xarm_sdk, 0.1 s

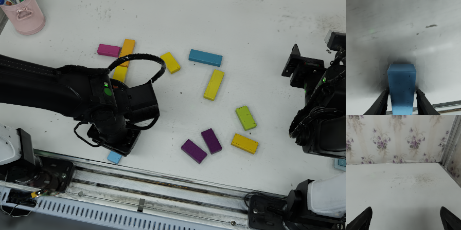R 363 -306 130, 98 -3 -18, -3 -100 0, 91. L 100 111 16, 0 0 -100, -25 -97 0, 37. Camera -131 -61 720, 43 8 -90, 18 -98 0
right.set_servo_cartesian([362.9, -305.7, 130.4, 179.7, -79.7, -1.7])
right.set_gripper_position(850)
left.set_servo_cartesian([99.5, 110.8, 15.8, 179.9, 0.2, -14.6])
left.set_gripper_position(347)

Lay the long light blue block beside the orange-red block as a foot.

right.set_servo_cartesian([362.9, -305.6, 130.5, 179.8, -79.7, -1.8])
left.set_gripper_position(158)
